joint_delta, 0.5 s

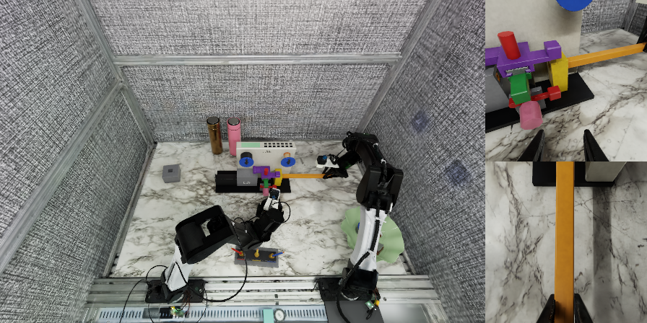R joints -13 138 123 -82 -29 -103, 450 -322 76, 1 50 -87, 100 -2 0, 16. L joints -62 116 50 42 -39 -15, 318 -69 84, 89 -34 -30, -36 -93 0, 37. Camera -118 64 887, 63 0 -78, -1 -100 -1

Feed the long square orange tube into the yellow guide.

R516492485515496517484 L500500500500500500501
